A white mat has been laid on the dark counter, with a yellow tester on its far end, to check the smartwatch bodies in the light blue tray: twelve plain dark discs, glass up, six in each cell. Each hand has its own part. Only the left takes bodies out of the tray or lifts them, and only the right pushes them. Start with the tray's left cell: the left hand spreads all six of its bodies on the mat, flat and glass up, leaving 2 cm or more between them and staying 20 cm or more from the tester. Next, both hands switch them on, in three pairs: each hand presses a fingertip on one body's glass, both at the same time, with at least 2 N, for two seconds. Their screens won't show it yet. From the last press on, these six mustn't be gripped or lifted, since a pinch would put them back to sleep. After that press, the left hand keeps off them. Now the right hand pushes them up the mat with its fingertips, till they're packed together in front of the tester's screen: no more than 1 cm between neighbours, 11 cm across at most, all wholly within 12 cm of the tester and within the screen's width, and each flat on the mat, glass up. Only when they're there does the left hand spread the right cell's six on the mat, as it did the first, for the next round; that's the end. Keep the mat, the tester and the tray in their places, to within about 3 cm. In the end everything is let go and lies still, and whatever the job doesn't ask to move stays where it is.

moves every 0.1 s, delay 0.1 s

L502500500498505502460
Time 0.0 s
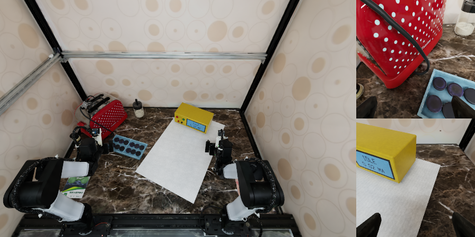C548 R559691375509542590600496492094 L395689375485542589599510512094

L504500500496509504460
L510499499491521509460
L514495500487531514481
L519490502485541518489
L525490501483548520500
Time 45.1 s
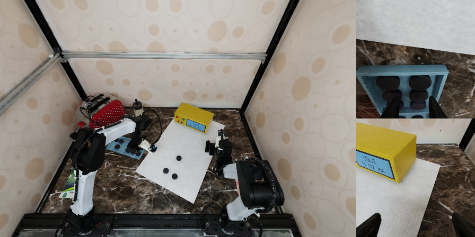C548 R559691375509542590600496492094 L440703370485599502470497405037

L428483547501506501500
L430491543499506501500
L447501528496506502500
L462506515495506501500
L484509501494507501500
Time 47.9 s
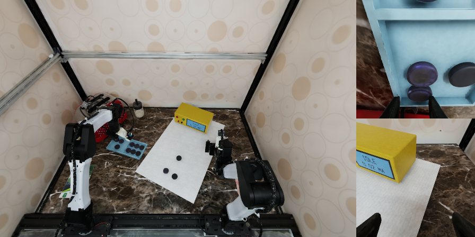C548 R559691375509542590600496492094 L407706392483598506468500405036

L501501495
L501501496
L501501496
L501501497
L500501497
L500501497
hold
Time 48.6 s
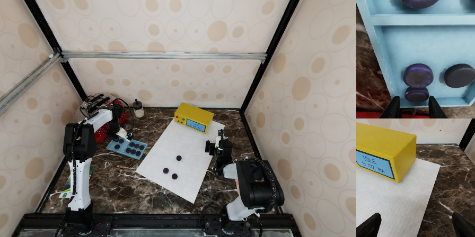C548 R559691375509542590600496492094 L407706389484599502467497406036

L498499508504500501500
L496497513506499501500
L496497513506499501500
L497497513506499501500
L497497511505500501500
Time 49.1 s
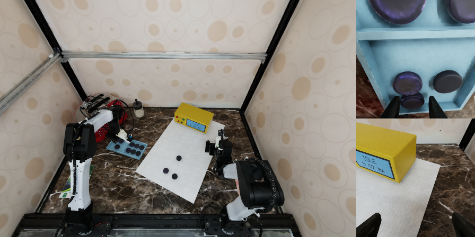C548 R559691375509542590600496492094 L408707387486599499467494406036

L497497508504500501500
L497497505
L495488500
L492480497
L493479497
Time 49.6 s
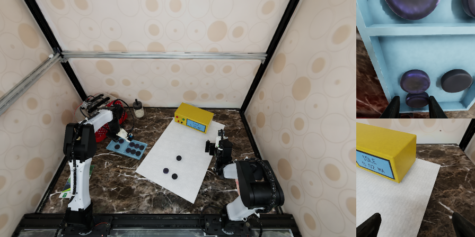C548 R559691375509542590600496492094 L408707390486599502467497406036

L494479497
L494484497
L496489498
L496492498
L496495498
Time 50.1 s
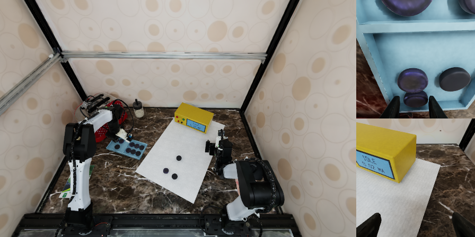C548 R559691375509542590600496492094 L407707389485599502466497406036

L496495499
L496494500
L496492500
L496491500
L496491499
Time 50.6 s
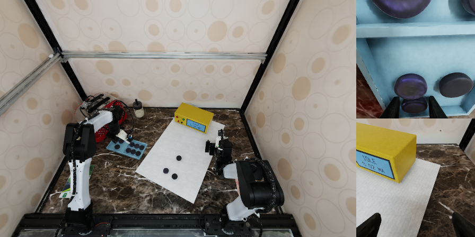C548 R559691375509542590600496492094 L407709389485599502466497406036

L496491499
L496491499
L496491500
L497491500
L499492500
L501494500
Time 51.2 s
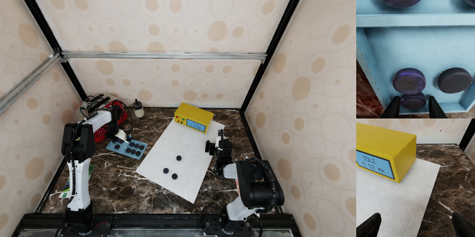C548 R559691375509542590600496492094 L406708389485599503467498406036

L501498499
L501501498
L501501498
L501501498
L501501498
L501501498
L501501499
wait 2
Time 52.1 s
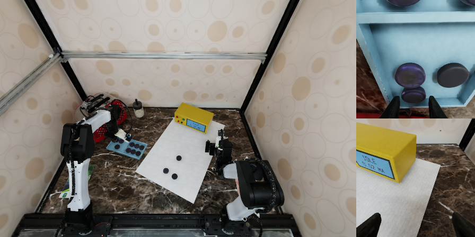C548 R559691375509542590600496492094 L406706389485599504467499406036

hold
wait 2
L500493501
L500485501
L501483499500499499500
L502482499500499498500
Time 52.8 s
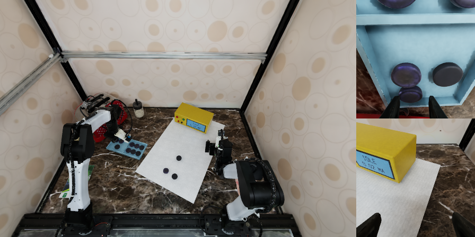C548 R559691375509542590600496492094 L406705388485599502467497406036

L507486484497499488500
L513487471494498478500
L515492466494498474500
L514499467493498474500
L514508480496500481500
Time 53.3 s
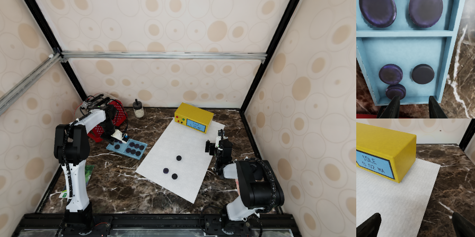C548 R559691375509542590600496492094 L407702381497600497468496405036

L513513491498501487500
L511511498500501491500
L508509503502500494500
L506507504502500495500
L505506503501500496500
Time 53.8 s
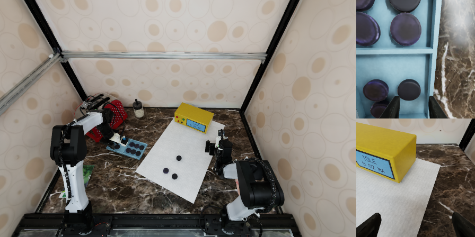C548 R559691375509542590600496492094 L409705376510599492468496405036

L504504503501500496500
L504504502501500496500
L504504502501500496500
L504504502500499497500
L503503501
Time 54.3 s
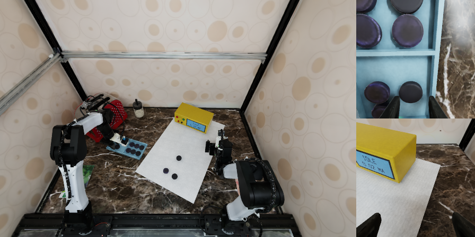C548 R559691375509542590600496492094 L410705376511599493468497405036

L501503501
L500503501
L500503500
L500503500
L500503500
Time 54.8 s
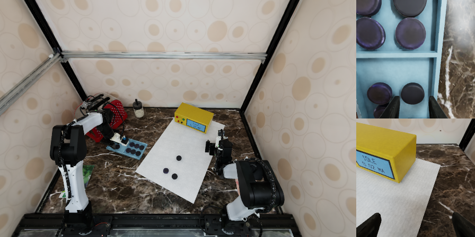C548 R559691375509542590600496492094 L410705376514599494468498405036

L500503500
L500502500
hold
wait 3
L500489502501501500500
L501480503
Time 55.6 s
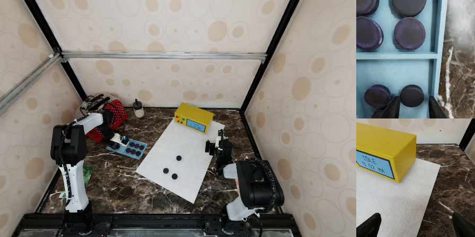C548 R559691375509542590600496492094 L410706376514599493468498405036

L501481502
L501485498
L501496494
L501503494
L501506496
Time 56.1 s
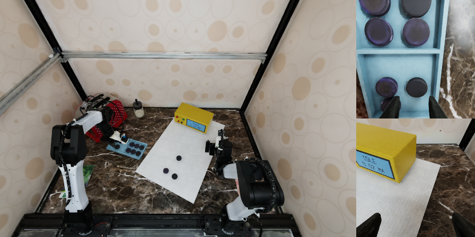C548 R559691375509542590600496492094 L410703378514599494468499405036

L501509496
L501510496
L501510496
L501508496
L501507496
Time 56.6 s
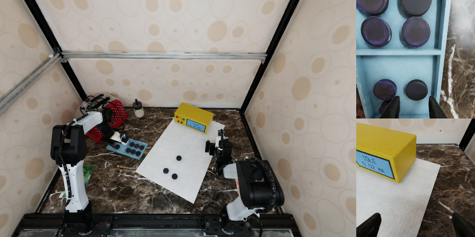C548 R559691375509542590600496492094 L410704378514599494468499405036

L501506496
L501505496
L501505496
L501505495
L501505496
L500503497
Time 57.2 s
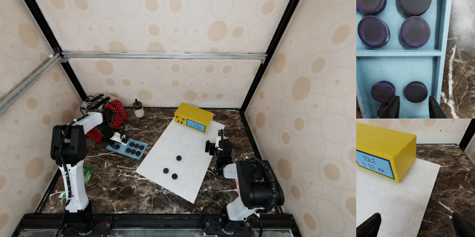C548 R559691375509542590600496492094 L410705377514599494468499405036

hold
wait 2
L500502500
L501505499
L501507500
L500508500
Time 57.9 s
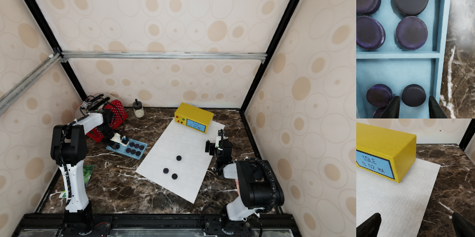C548 R559691375509542590600496492094 L410706377514599493468498405036

L500507501
L500505501
L500503501
hold
hold
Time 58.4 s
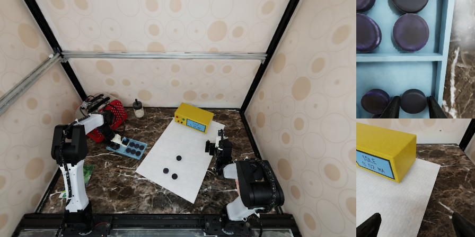C548 R559691375509542590600496492094 L410709377514599493468498405036

hold
hold
L500500500499500500485
L500500500499500500485
L500500500499500500492
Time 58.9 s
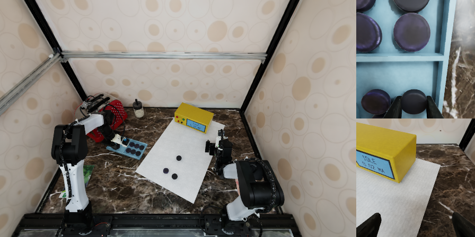C548 R559691375509542590600496492094 L410709377514599494468498405029

L500500499499500500494
L499500499499500500494
L500500499499500500494
L500490501499500500504
L500480502
L503472500
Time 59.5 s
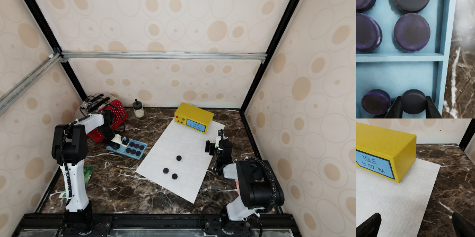C548 R559691375509542590600496492094 L410709377514599493468498405028

L507467498
L527471486501501500500
L546472477502502500500
L570474468504503500500
L582476464505503500500
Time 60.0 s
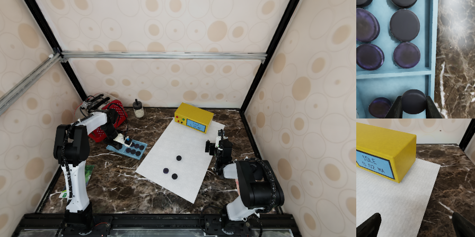C548 R559691375509542590600496492094 L419704372513598488464493407028

L586480465506500499500
L586484467507498498500
L584488468507497497500
L584490469506496497500
L571496476506495496500
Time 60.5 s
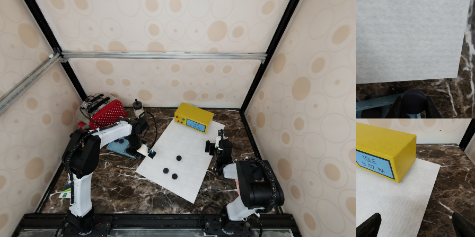C548 R559691375509542590600496492094 L454702354509599486453492412028

L559503483506494496500
L536511496505493496500
L518518504504492496500
L508516508503493497500
L505512507503495497500
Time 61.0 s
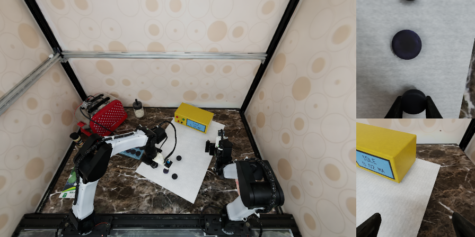C548 R559691375509542590600496492094 L471707345509599488452494412028

L505504507504496497516
L504500506504496497516
L503499505503497497511
L504499508505497497500
L504500508505497497500
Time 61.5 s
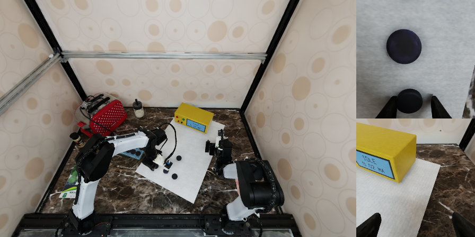C548 R559691375509542590600496492094 L471709345509599487454492412042

L504500508505497497500
L504499508505498497500
L504499508504498497500
L504499508504499497500
L504499508504499498500
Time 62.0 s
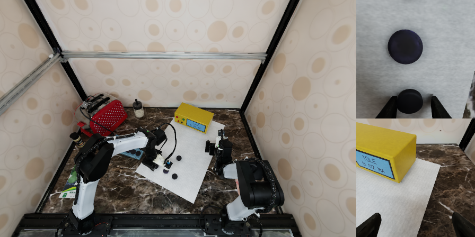C548 R559691375509542590600496492094 L471709345510599488455493411042

L504499508504499498500
L504499508504499498500
L504499508504499498500
L503499507503499498500
L500499504
L498499501
L497499499
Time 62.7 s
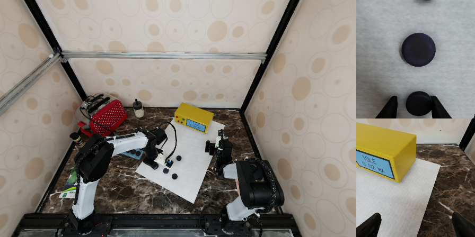C548 R559691375509542590600496492094 L473709347513599492455498411042

L496499498
L496499498
L496499498
L497499499
L497499499
L498499499
L498499499
L498499499
L499499498
L499499498
L499499498
L499499498
L499499498
L499499498
L499488498
L499477498
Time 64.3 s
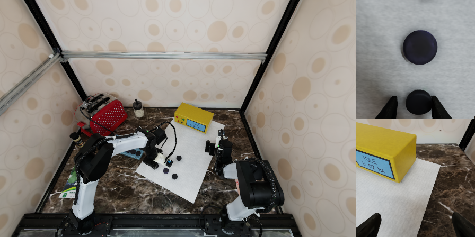C548 R559691375509542590600496492094 L473709347513599492456498410042

L499467501
L501458507502500498500
L489464520504499496493
L473476529504499496493
L453487540503499497500
